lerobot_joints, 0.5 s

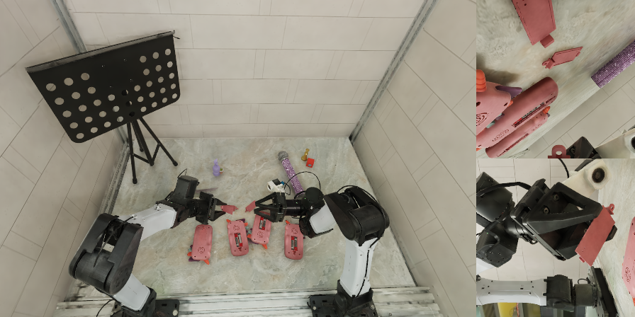R joints 16 116 34 86 -73 94, 292 -52 140, 1 100 -1, -1 -1 -100, 51. L joints -21 92 43 2 36 -98, 313 75 99, 28 -76 -59, 78 -18 60, 23. Camera -106 53 902, 63 -4 -78, -3 -100 3
{"right_j1.pos": 15.9, "right_j2.pos": 116.2, "right_j3.pos": 34.0, "right_j4.pos": 85.9, "right_j5.pos": -72.8, "right_j6.pos": 94.4, "right_grip.pos": 59, "left_j1.pos": -20.8, "left_j2.pos": 92.3, "left_j3.pos": 42.7, "left_j4.pos": 1.7, "left_j5.pos": 36.4, "left_j6.pos": -98.0, "left_grip.pos": 27}

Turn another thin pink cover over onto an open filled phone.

{"right_j1.pos": 15.9, "right_j2.pos": 116.2, "right_j3.pos": 34.0, "right_j4.pos": 85.9, "right_j5.pos": -72.8, "right_j6.pos": 94.4, "right_grip.pos": 60, "left_j1.pos": -21.4, "left_j2.pos": 117.5, "left_j3.pos": 42.7, "left_j4.pos": 69.9, "left_j5.pos": 67.6, "left_j6.pos": -87.0, "left_grip.pos": 18}
